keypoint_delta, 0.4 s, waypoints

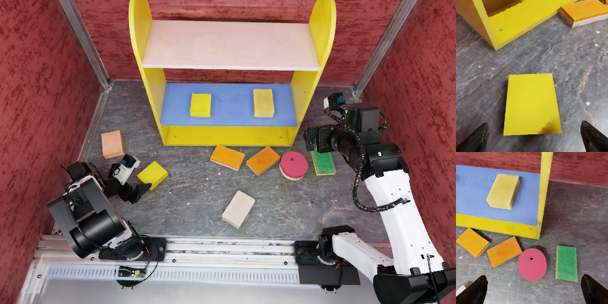R 279 633 463, -15 65 74, 98 1 19, 90. L -285 859 422, 56 57 60, 73 0 -68, 86. Camera 923, 2 85 53, 100 -2 0

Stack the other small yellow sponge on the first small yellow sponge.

R500500501495499501504499502 L517544517490506509491503498
